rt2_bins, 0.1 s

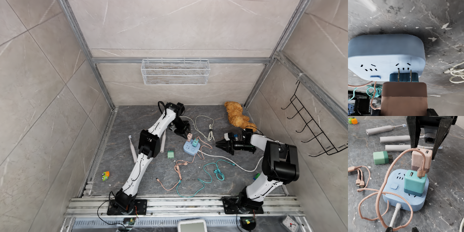R 303 -210 124, 20 94 -27, 98 -21 0, 17. L 386 -32 96, -29 -54 -79, 85 -52 4, 40. Camera -121 67 886, 65 -1 -76, -1 -100 1

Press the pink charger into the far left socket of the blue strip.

0 128 128 128 128 128 128 210 128 128 128 128 129 128 255
